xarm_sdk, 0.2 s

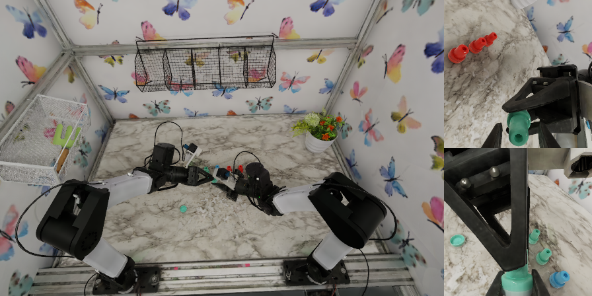R 291 7 114, 43 84 -33, 90 -37 22, 25. L 294 39 136, 9 -91 -40, -51 -39 77, 37. Camera -101 -6 808, 62 -1 -78, -4 -100 -1
right.set_servo_cartesian([290.6, 7.3, 113.8, 145.9, -66.5, 99.4])
right.set_gripper_position(229)
left.set_servo_cartesian([294.4, 38.6, 135.7, 117.4, -29.8, -8.9])
left.set_gripper_position(342)

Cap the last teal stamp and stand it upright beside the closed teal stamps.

right.set_servo_cartesian([290.5, 7.4, 113.8, 145.9, -66.5, 99.4])
right.set_gripper_position(0)
left.set_servo_cartesian([295.4, 36.6, 132.7, 117.1, -29.5, -8.6])
left.set_gripper_position(292)
